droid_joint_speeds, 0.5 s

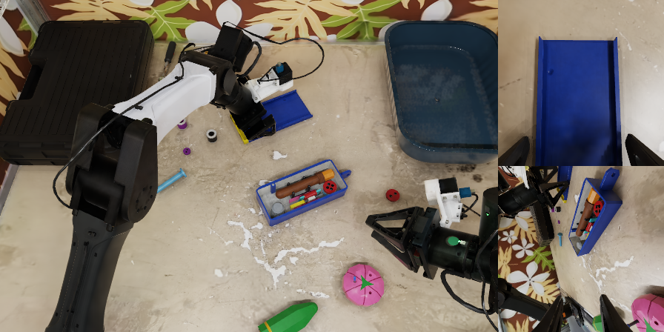R joints 9 49 19 -10 -42 60, 221 -152 120, 43 75 -50, -25 -43 -87, 36. L joints -22 143 119 -41 20 37, 513 38 20, 23 -45 -86, -90 -44 -1, 92. Camera 18 24 703, 47 5 -88, 3 -100 -4

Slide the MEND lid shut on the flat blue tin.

[0.00, 0.00, 0.00, 0.00, 0.00, 0.00, 0.62, 0.00, 0.00, -0.01, 0.01, 0.01, 0.01, 0.02]
